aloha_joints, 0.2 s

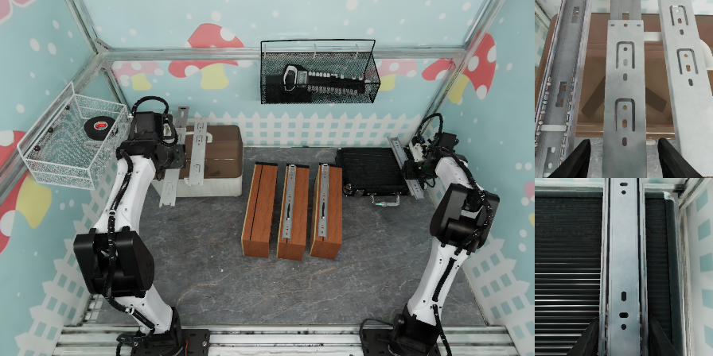R joints -20 131 109 -36 -13 -19, 545 -477 82, 56 1 -83, 2 -100 1, 40. L joints 4 98 95 -47 1 2, 458 338 243, 65 4 -76, 5 -100 0, 58. Camera -127 57 873, 63 -1 -78, 0 -100 1
[0.063, 1.702, 1.666, -0.824, 0.013, 0.027, 0.59, -0.356, 2.279, 1.902, -0.624, -0.224, -0.326, 0.41]

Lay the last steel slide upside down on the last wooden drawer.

[0.065, 1.689, 1.668, -0.861, 0.020, 0.036, 0.59, -0.359, 2.253, 1.893, -0.641, -0.229, -0.319, 0.00]
